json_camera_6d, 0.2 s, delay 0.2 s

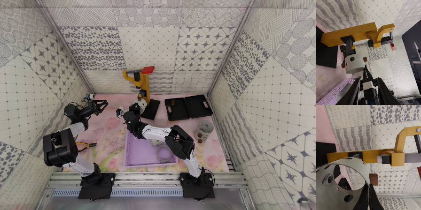R -148 -3 832, 1 -74 67, 9 -67 -74, 3. L -349 -14 802, 82 -48 30, 6 -47 -88, 32. Camera 895, 1 -63 -78
{"right": {"position": [-0.148, -0.003, 0.832], "rotation": [-0.996, -0.071, -0.061, 0.093, -0.670, -0.736], "gripper": 0.003}, "left": {"position": [-0.349, -0.014, 0.802], "rotation": [-0.563, -0.745, 0.358, 0.056, -0.466, -0.883], "gripper": 0.032}}

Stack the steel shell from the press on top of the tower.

{"right": {"position": [-0.087, 0.035, 0.823], "rotation": [-0.976, -0.217, -0.009, 0.179, -0.783, -0.595], "gripper": 0.000}, "left": {"position": [-0.349, -0.014, 0.802], "rotation": [-0.562, -0.745, 0.359, 0.056, -0.467, -0.882], "gripper": 0.032}}
